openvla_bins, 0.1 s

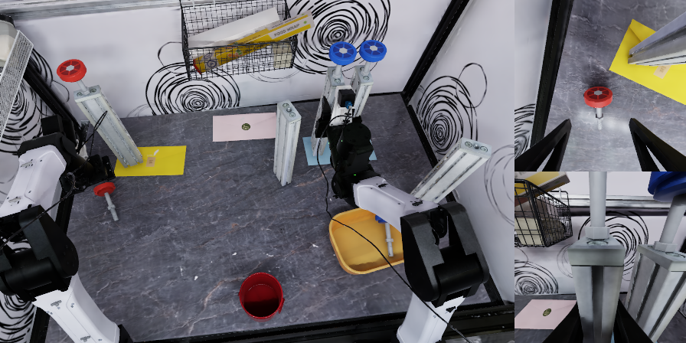R 187 -179 804, -8 -88 46, 100 -7 3, 30. L -442 29 872, -8 30 95, 90 -39 20, 81. Camera 865, -1 -50 -87

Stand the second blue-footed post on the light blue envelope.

128 129 130 126 128 127 32 128 128 128 128 128 127 220
